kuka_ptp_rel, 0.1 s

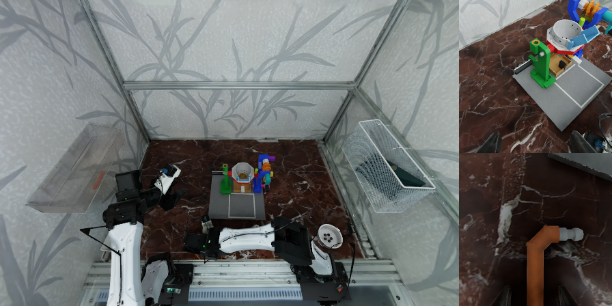R joints 82 126 93 -47 19 61, 114 133 18, 33 10 -94, 31 -95 1, 40. L joints 15 51 61 -57 44 38, 238 242 279, 63 -55 -55, -67 -75 -1, 55. Camera -111 61 894, 64 -1 -77, -1 -100 0

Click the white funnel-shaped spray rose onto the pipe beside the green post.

R: GRIP(0.0)
L: GRIP(55.7)
